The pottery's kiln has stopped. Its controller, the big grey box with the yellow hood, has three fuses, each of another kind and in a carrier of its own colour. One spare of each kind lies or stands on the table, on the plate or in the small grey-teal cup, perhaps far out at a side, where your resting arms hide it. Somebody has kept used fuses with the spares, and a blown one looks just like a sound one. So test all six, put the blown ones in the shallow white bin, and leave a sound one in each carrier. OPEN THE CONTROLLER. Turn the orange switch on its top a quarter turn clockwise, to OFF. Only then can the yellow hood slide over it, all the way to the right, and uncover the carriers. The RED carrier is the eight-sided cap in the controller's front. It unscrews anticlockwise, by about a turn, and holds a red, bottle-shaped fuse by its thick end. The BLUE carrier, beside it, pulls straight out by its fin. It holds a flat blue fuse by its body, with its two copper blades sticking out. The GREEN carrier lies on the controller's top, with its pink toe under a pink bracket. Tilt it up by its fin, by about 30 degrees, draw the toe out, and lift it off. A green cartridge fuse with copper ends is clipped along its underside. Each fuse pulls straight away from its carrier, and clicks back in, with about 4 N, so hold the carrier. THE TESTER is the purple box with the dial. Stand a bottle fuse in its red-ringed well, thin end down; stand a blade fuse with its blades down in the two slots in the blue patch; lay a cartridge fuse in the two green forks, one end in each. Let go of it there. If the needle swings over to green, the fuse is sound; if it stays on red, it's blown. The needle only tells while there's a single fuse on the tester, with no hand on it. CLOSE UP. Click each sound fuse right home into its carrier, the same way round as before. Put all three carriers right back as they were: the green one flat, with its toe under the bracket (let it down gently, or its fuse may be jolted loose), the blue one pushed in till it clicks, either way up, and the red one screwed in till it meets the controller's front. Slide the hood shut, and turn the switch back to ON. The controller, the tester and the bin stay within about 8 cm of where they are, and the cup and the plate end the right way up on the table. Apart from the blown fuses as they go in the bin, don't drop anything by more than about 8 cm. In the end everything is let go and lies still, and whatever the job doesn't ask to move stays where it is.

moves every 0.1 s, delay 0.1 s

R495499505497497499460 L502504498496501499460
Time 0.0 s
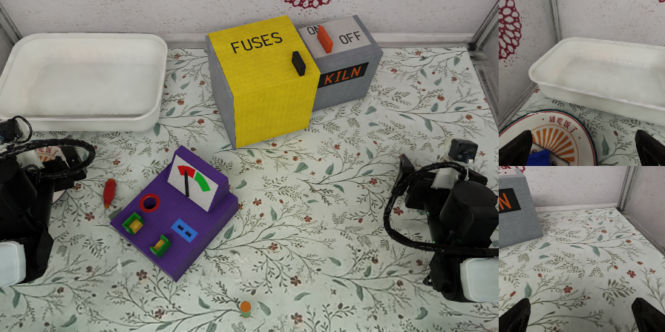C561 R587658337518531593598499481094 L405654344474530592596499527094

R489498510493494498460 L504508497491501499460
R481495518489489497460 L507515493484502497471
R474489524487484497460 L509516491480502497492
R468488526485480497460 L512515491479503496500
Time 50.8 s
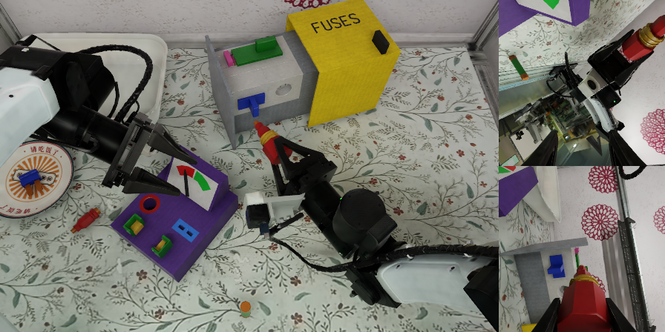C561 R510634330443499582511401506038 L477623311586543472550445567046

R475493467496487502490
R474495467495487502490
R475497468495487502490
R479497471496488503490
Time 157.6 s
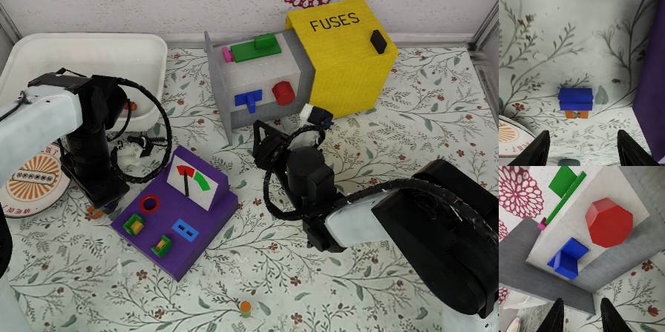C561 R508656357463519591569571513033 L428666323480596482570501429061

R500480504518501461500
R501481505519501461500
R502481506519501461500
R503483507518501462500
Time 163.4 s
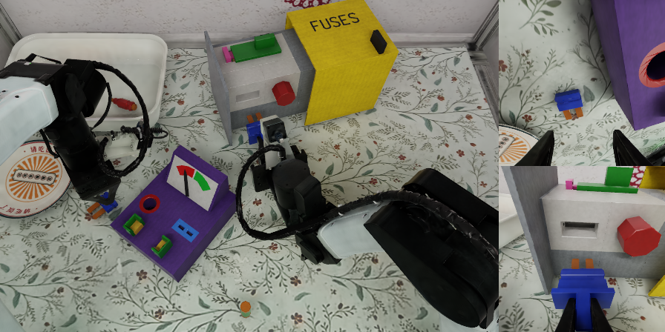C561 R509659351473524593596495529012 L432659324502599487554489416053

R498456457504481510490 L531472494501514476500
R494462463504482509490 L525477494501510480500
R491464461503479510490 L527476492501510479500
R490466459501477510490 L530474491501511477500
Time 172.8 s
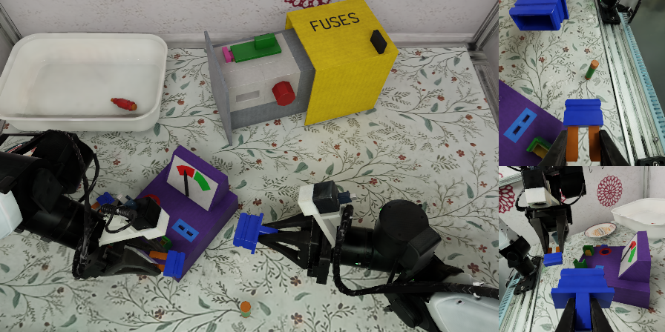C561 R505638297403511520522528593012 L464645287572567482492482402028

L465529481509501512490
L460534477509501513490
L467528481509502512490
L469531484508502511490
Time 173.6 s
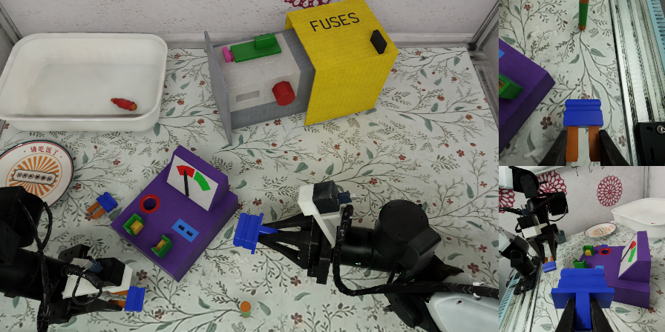C561 R505638297403511520522528593012 L447659278563577494497494400028

L478540495506499508490
L480537495504498507490
L485532498503500507490
L489528501504501506490
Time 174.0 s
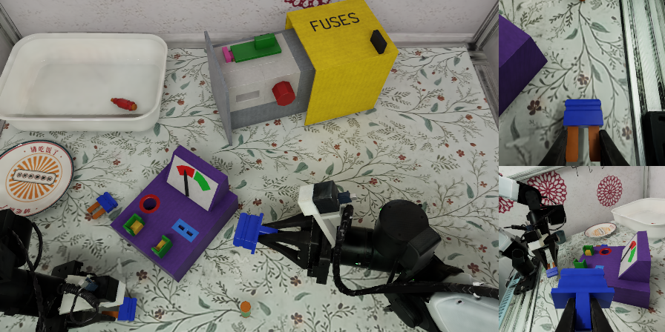C561 R505638297403511520522528593012 L442668276561579498500497400028

L491523500502500506490
L492516498501500505490
L492510499501500505490
L493509497500500505490
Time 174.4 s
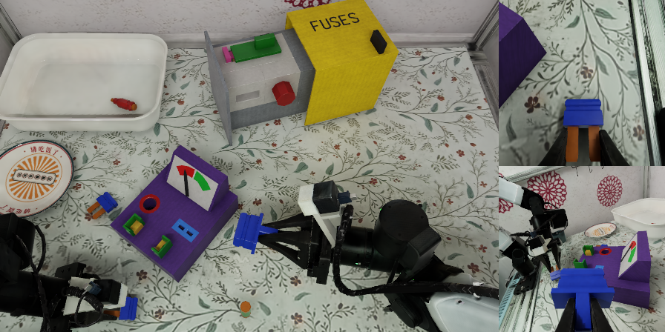C561 R505638297403511520522528593012 L442672277560580499499500400028

L493508496499499505528
L493508496499499505528
L494507496499499504524
L496504497
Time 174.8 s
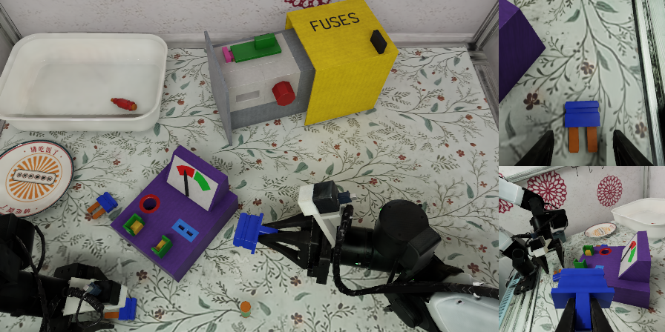C561 R505638297403511520522528593012 L440673277558581499499500400054

L495498498
L494492499
L492485499
L491479499
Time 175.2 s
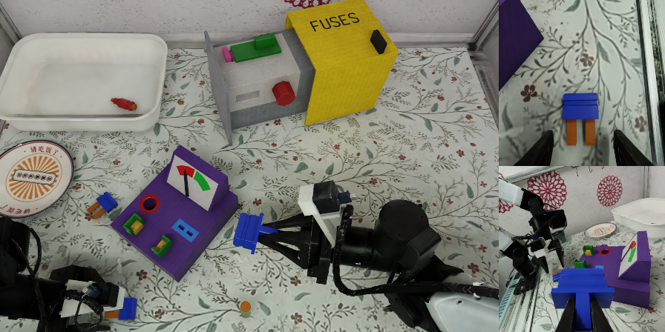C561 R505638297403511520522528593012 L438674276556583501501500400054

L491477499
L493478496499502498500
L499483492496502502508
L504487491495501507508
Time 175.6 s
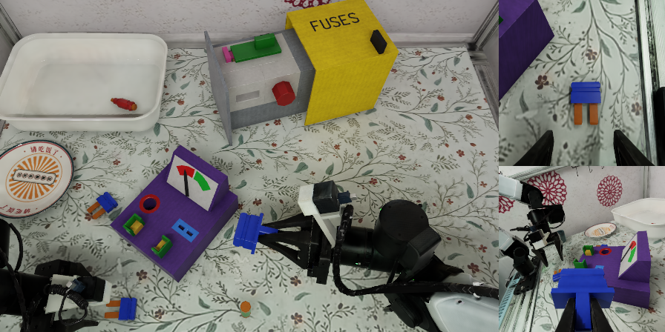C561 R505638297403511520522528593012 L435669277555583502502502400056

L506489492494498514500
L506490493492494519500
L504490496493491522500
L502491500495490525500
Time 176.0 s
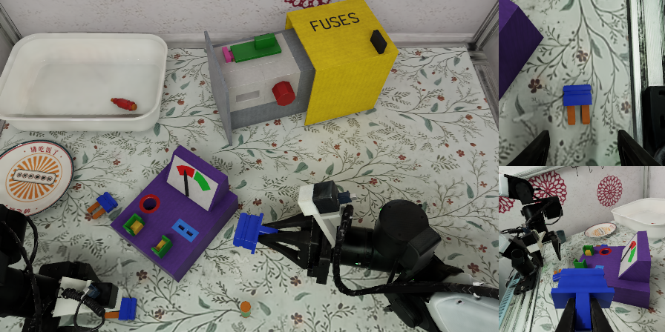C561 R505638297403511520522528593012 L437666275543590499497500400062

L503491503498490526500
L504491506501491527500
L506493508504491527500
L507494510505492527500
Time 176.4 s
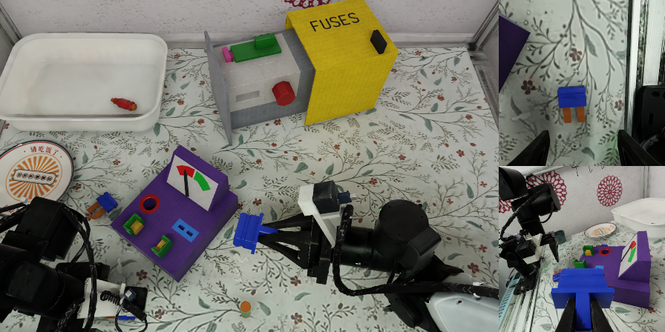C561 R505638297403511520522528593012 L441663274519598498495499400062

L508499510505491527500
L509501511505491526500
L505500510506491518500
L505500510506492514500
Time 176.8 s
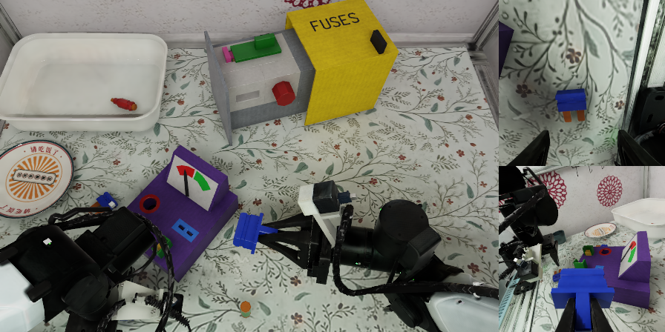C561 R505638297403511520522528593012 L444664274491600498495497400062

L505501509505494512500
L507502507504497513500
L507502505503498511500
L506502506504498510500
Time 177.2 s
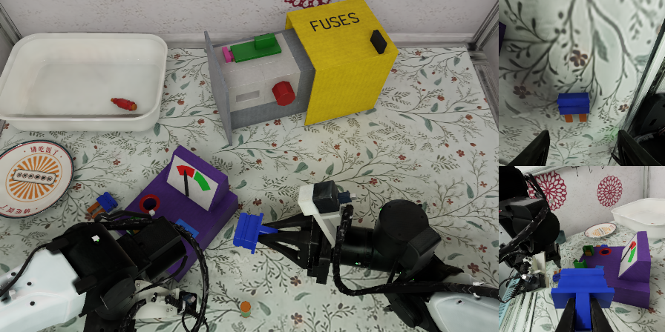C561 R505638297403511520522528593012 L445666274477597499499498400062

L506502506503499509500
L506503505502500509500
L506501505502500506500
L505498505503499504500
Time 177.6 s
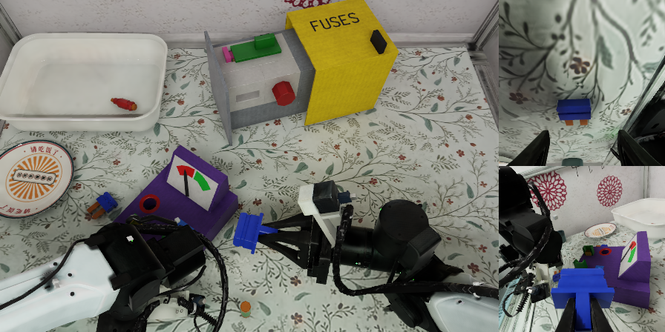C561 R505638297403511520522528593012 L446668275468595498499498400062

L504496504503499502500
L504496504503500501500
L504497503
L503497503
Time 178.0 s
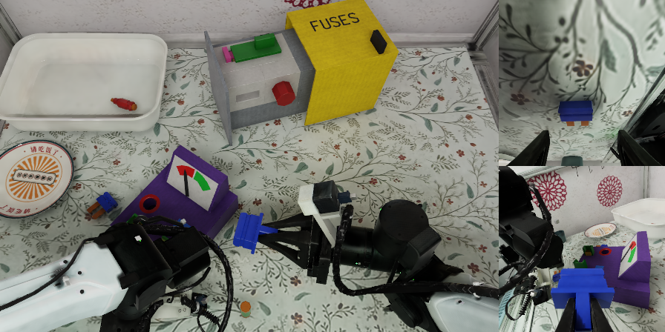C561 R505638297403511520522528593012 L447668275466594499500499400062

L502497502
L500498501
hold
hold
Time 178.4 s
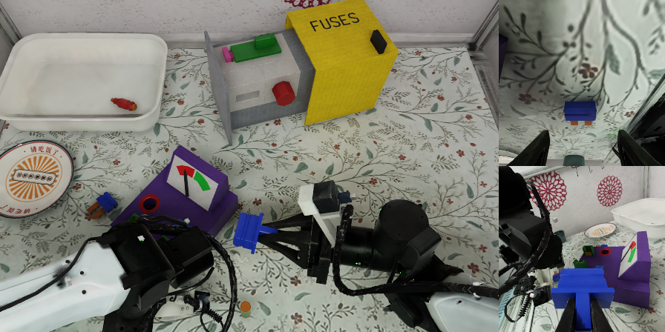C561 R505638297403511520522528593012 L448668276466594501500501400062

hold
hold
hold
hold
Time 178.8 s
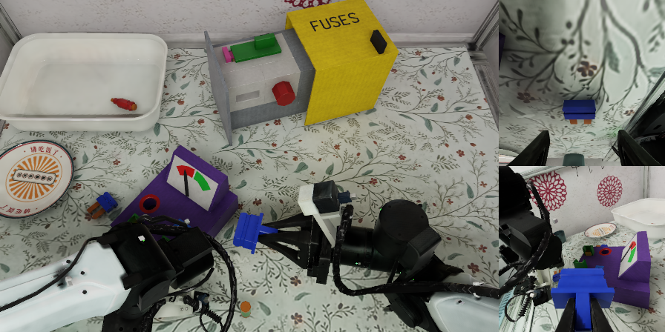C561 R505638297403511520522528594012 L447667276465594501500501400062

L500505501500500501500
L499510502500500503500
L498517504500499504500
L497521505501499503500
L496521504502499501488
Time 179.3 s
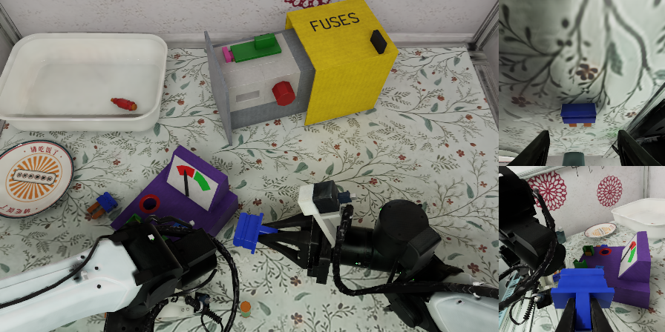C561 R505638297403511520522528594012 L447670276461592500499499400062

L495520502502499500488
L497514502502499499493
L498510503
L499507502
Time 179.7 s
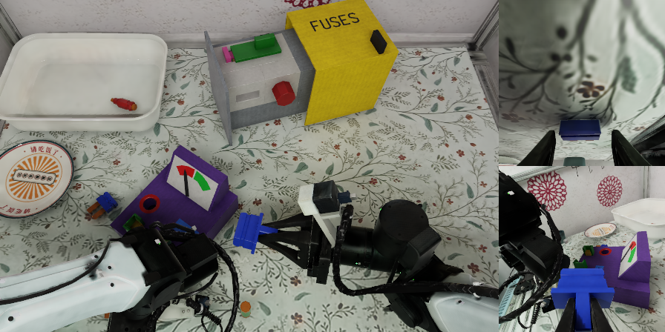C561 R505638297403511520522528594012 L446674276460592500499500400051

L497506501
L496505500
L496505500
L497504500500499500460
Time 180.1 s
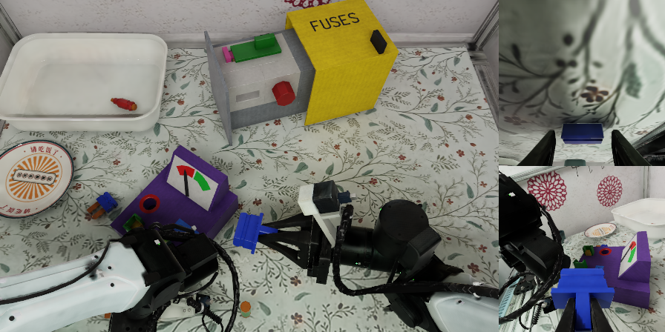C561 R505638297403511520522527594012 L446675277460592501499501400051

L499503501500500500460
L500502501500500500466
L500502500500500500466
L499493499500500500466
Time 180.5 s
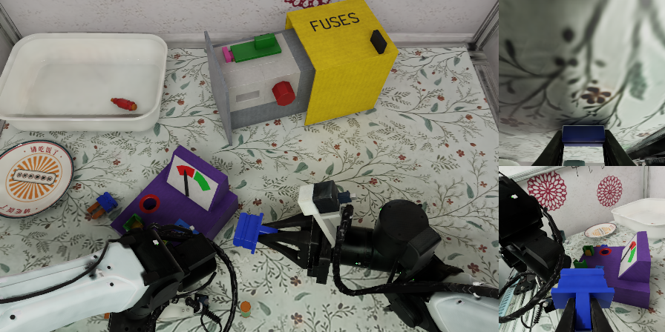C561 R505638297403511520522527594012 L446675277460592501500501400035

L498484498499500501490
L497469498500500500490
L497453497502501500490
L504443503506501495490
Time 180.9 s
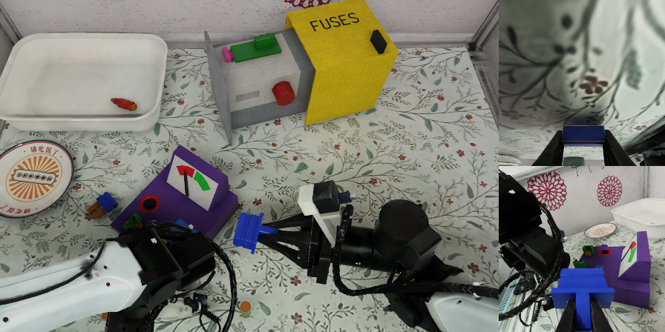C561 R505638297403511520522527594012 L446672277461592501500501400035

L507440506509501493490
L514443513511499489490
L519446519512497486490
L524452524512495484490
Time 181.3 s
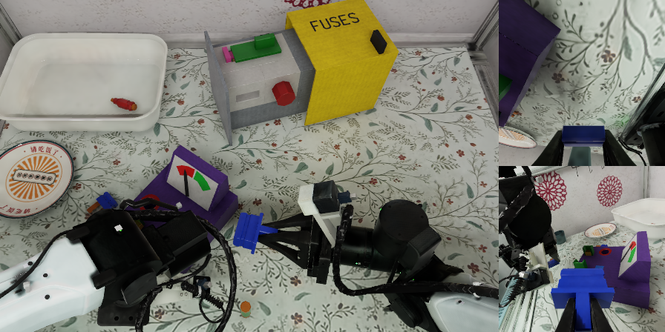C561 R505638297403511520522527594012 L450655281472595512501513401035

L526457528512494482490
L527462530512494480490
L529464531513494478490
L531465534514494476490
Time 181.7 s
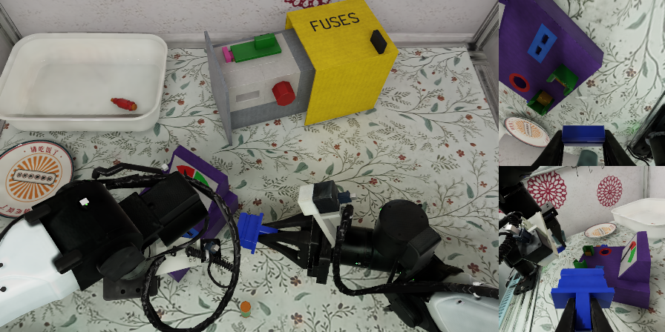C561 R505638297403511520522527594012 L457644290486596522510524403035

L533465535515494474490
L531464535516493473490
L530464535517493472490
L529463534518493471490
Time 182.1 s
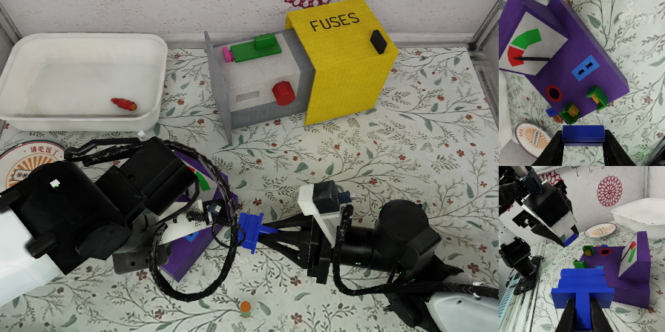C561 R505638297403511520522527594012 L462639299501594533523532408035

L528462534519493471490
L525464530518493471490
L522468527517493472490
L519471523516493471490
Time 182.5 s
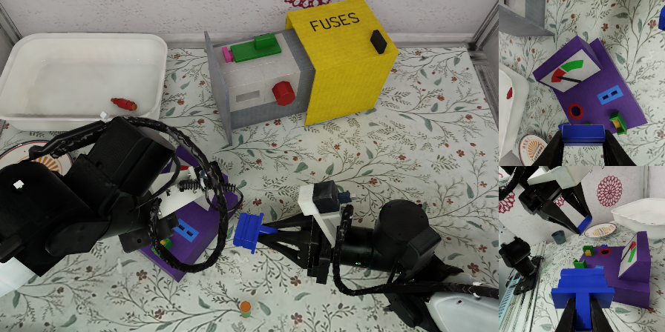C561 R505638297403511520522527594012 L466633308517587547538538416035

L518471522517493471490
L517472518517493470490
L517471516517493469490
L515473513516493468490
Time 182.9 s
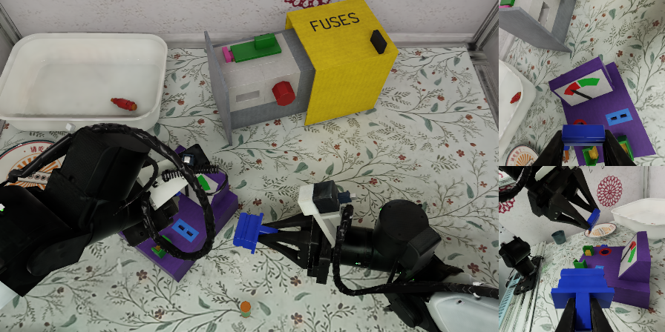C561 R505638297403511520522527594012 L468632312528576558554537425035

L515474511516493467490
L514478507515493467490
L514480504514494466490
L514484501513495466490
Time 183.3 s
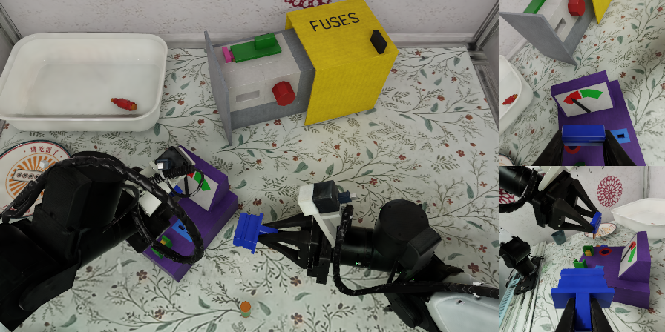C561 R505638297403511520522527594012 L468635312538563567569529433035

L514486498513496465490
L513493495510497468490
L512497492509498470490
L513488495508500476490
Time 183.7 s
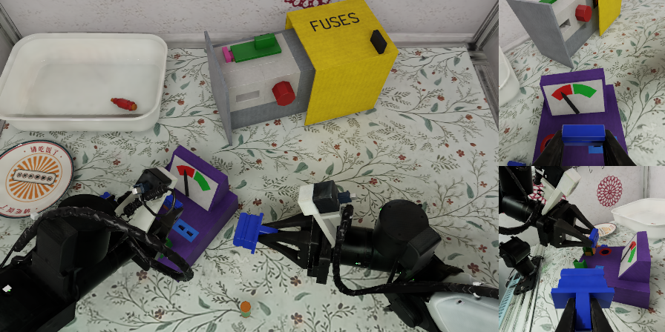C561 R505638297403511520522527594012 L467644309545552572579514440035

L513488496507501481490
L514485496507502484490
L512489495506503487490
L511486497506503489490
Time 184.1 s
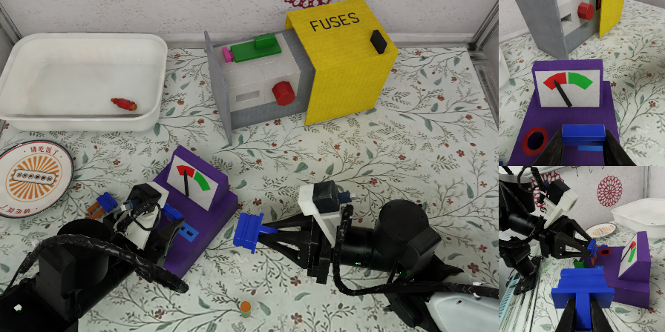C561 R505638297403511520522527594012 L467650307548548574582505443035

L512478500507503490490
L513475502508503491490
L512476501507504492490
L511482501507504493490
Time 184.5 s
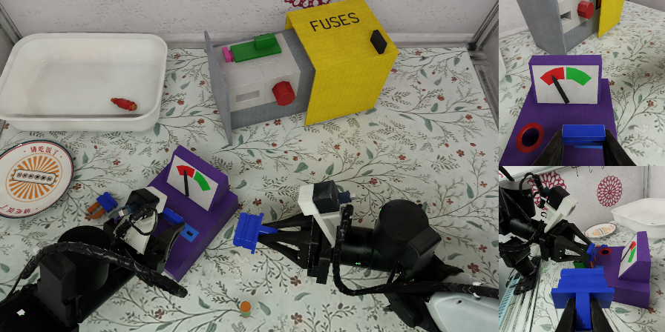C561 R505638297403511520522527594012 L467651306549546574583502444035

L510488500506503493490
L509494500506503494490
L508498500505503495490
L508497501504503496490
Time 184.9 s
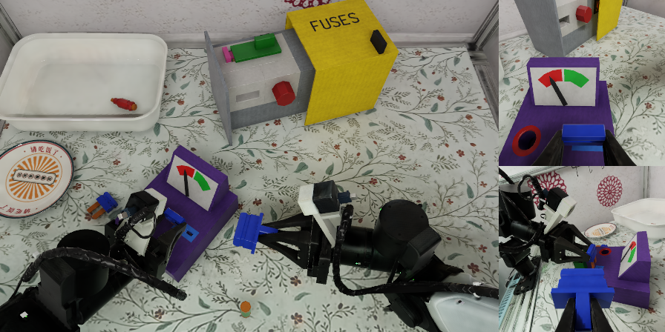C561 R505638297403511520522527594012 L468652306551544574582501443035

L509494502505503495490
L509492502505503495490
L508494501505502495490
L508494501505502496490
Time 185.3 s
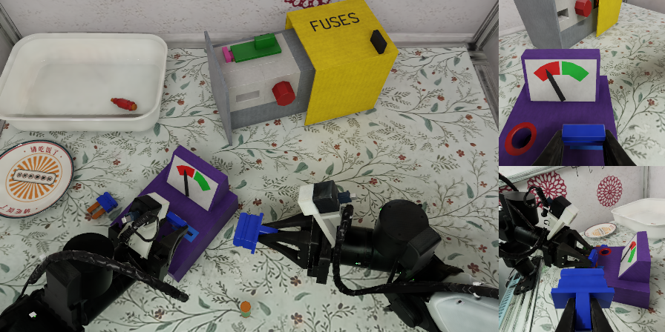C561 R505638297403511520522527594012 L468655306551544574582501443035

L508492501505502496490
L506492501504502497490
L505492500503502497490
L505492500503502497490
